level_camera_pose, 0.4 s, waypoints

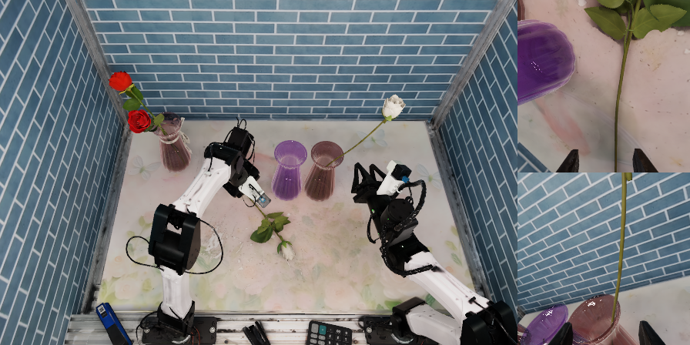R 288 868 576, -18 -4 98, 89 42 18, 46. L -31 1020 612, 25 94 22, -70 33 -63, 38. Camera 1158, 0 84 54, 100 0 0
R572717394482496598589542518046 L492755403525594522430533437038

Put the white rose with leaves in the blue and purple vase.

R575723381455508589588519543046 L492762402520597516426526438039
